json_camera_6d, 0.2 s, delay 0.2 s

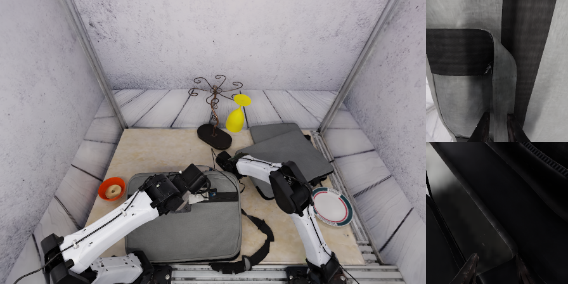R -4 259 895, -58 79 22, 56 18 81, 40. L -106 182 732, -4 16 99, 6 99 -16, 17. Camera 876, 1 -66 -75
{"right": {"position": [-0.004, 0.259, 0.895], "rotation": [-0.597, -0.590, 0.543, 0.557, 0.181, 0.810], "gripper": 0.040}, "left": {"position": [-0.106, 0.182, 0.732], "rotation": [0.998, -0.052, 0.047, 0.059, 0.985, -0.162], "gripper": 0.017}}

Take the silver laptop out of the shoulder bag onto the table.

{"right": {"position": [-0.007, 0.264, 0.899], "rotation": [-0.604, -0.573, 0.554, 0.568, 0.179, 0.804], "gripper": 0.040}, "left": {"position": [-0.103, 0.177, 0.734], "rotation": [0.997, -0.071, 0.038, 0.076, 0.987, -0.143], "gripper": 0.003}}
